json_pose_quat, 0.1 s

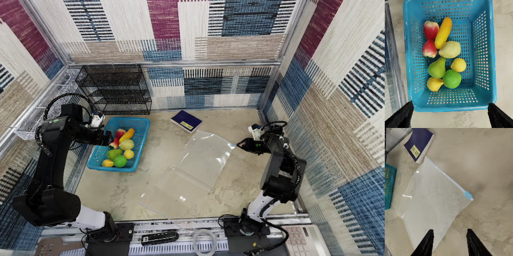R 364 -343 108, 48 58 -66, 10 -78 -62, 41. L 343 339 251, 40 -7 -91, -18 -98 0, 92. Camera -110 -75 883, 62 -1 -79, -4 -100 -2
{"right": {"position": [0.364, -0.343, 0.108], "rotation": [0.329, -0.910, 0.037, -0.248], "gripper": 0.041}, "left": {"position": [0.343, 0.339, 0.251], "rotation": [0.019, 0.974, -0.086, 0.209], "gripper": 0.092}}

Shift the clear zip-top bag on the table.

{"right": {"position": [0.365, -0.340, 0.089], "rotation": [0.404, -0.875, 0.139, -0.229]}, "left": {"position": [0.342, 0.339, 0.251]}}
